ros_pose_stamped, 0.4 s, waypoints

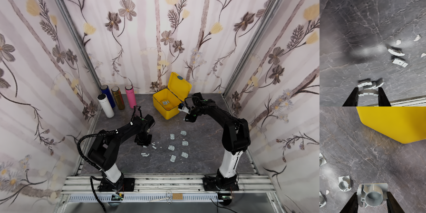R 408 -151 103, 22 30 -93, 87 -49 5, 41. L 221 152 55, -12 -6 -99, -15 -99 8, 28. Camera -131 62 897, 63 -1 -77, -1 -100 1
right_pose: {position: {x: 0.4083, y: -0.1511, z: 0.1034}, orientation: {x: -0.843, y: -0.502, z: -0.177, w: 0.075}}
right_gripper: {position: 0.0407}
left_pose: {position: {x: 0.2208, y: 0.1517, z: 0.0553}, orientation: {x: 0.995, y: -0.077, z: -0.058, w: 0.037}}
left_gripper: {position: 0.0282}

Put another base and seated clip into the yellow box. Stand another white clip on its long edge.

right_pose: {position: {x: 0.5006, y: -0.0597, z: 0.1843}, orientation: {x: -0.853, y: -0.390, z: -0.329, w: 0.113}}
right_gripper: {position: 0.0357}
left_pose: {position: {x: 0.2623, y: 0.1332, z: 0.0701}, orientation: {x: 0.921, y: -0.350, z: 0.148, w: 0.080}}
left_gripper: {position: 0.0231}
